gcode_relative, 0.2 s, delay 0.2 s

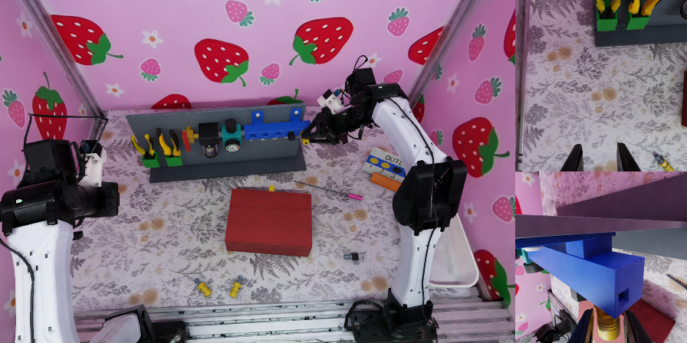R 459 -135 198, 17 70 -69, 2 -70 -71, 28. L 252 344 263, 50 0 -87, -1 -100 -1, 27. Camera -90 42 874, 55 -4 -84, -5 -100 1

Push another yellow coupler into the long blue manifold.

T1 G91 G1 X-20.7 Y25.6 Z18.2 A-3.8 B-5.5 C3.0 S27.5
T2 G91 G1 X0.0 Y0.0 Z0.0 A0.0 B0.0 C0.0 S27.1
